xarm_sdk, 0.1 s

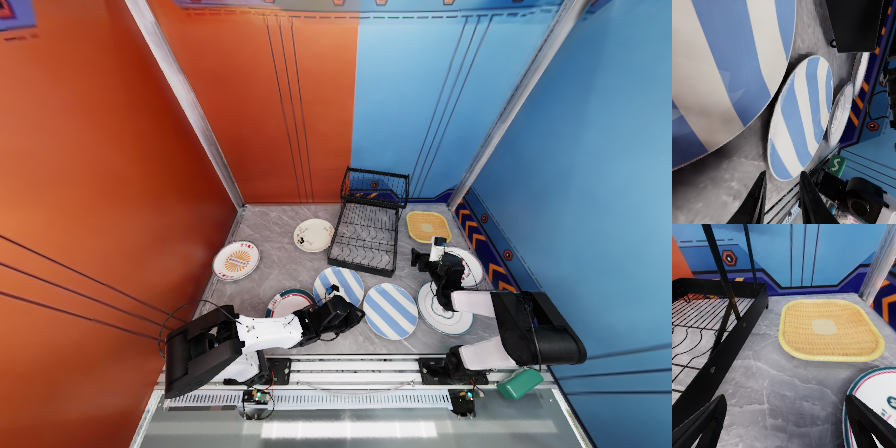R 389 -304 98, 94 -2 -34, -3 -100 -2, 95. L 153 -20 56, 29 -72 -63, 20 -60 78, 29. Camera -56 58 795, 65 0 -76, 0 -100 0
right.set_servo_cartesian([389.0, -304.0, 97.6, -176.0, -69.8, -5.5])
right.set_gripper_position(850)
left.set_servo_cartesian([153.1, -20.3, 55.9, 129.1, -1.7, 20.8])
left.set_gripper_position(258)

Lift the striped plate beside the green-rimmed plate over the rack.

left.set_servo_cartesian([150.0, -31.0, 54.9, 127.3, -0.5, 20.3])
left.set_gripper_position(254)
